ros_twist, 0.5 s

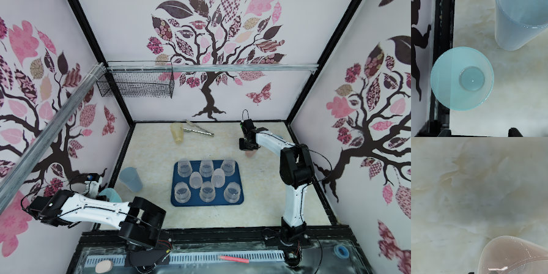R 468 -201 66, 39 -8 -92, -8 -100 5, 9. L 118 481 186, 51 5 -86, 1 -100 -6, 41. Camera -132 69 878, 64 -2 -76, -3 -100 1

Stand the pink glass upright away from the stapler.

right_twist: {linear: {x: 0.000, y: -0.001, z: 0.000}, angular: {x: 0.00, y: -0.01, z: 0.00}}
right_gripper: {position: 0.000}
left_twist: {linear: {x: 0.001, y: -0.001, z: 0.001}, angular: {x: 0.00, y: -0.01, z: 0.00}}
left_gripper: {position: 0.040}
